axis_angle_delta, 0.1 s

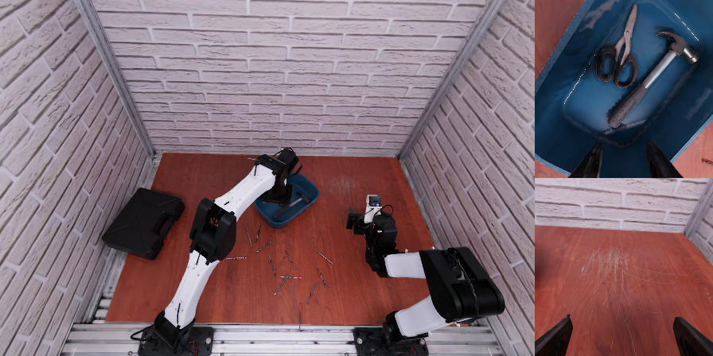R 389 -298 93, 93 -9 -35, -7 -99 9, 89. L 426 9 95, 19 -14 -97, -23 -97 10, 39. Camera -106 74 887, 63 -2 -78, 0 -100 3

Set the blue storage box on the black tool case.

right position: 0.0 0.0 0.0
left position: -1.1 1.6 2.3; rotation: -0.06 -0.03 1.00 15.6; gripper: 4.0
